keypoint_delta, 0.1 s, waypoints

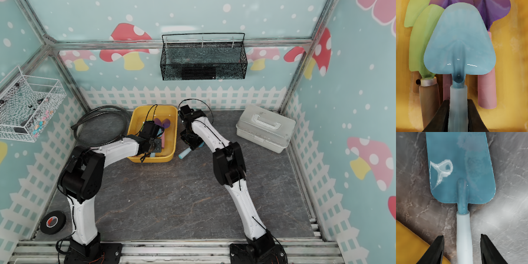R -37 842 586, -10 98 16, 70 18 -69, 43. L -223 847 584, -2 83 56, 100 2 0, 21. Camera 887, 0 78 62, 100 0 0

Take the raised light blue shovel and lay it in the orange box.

R497518500485498492495500490 L501509502481495507522496507
